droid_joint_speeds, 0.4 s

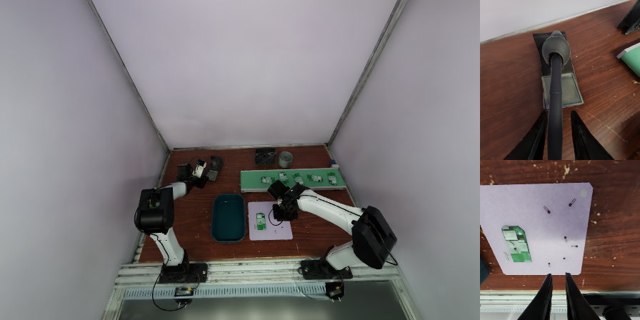R joints 39 86 58 -55 2 40, 205 -142 81, 4 2 -100, -2 -100 -2, 16. L joints 3 107 57 6 21 19, 466 262 62, 66 -33 -67, -44 -90 1, 32. Camera -106 35 898, 64 1 -77, -2 -100 -3

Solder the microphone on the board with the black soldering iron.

[-0.24, -0.25, -0.15, -0.08, 0.01, -0.25, 0.80, 0.00, 0.00, 0.01, 0.00, 0.01, 0.02, 0.63]
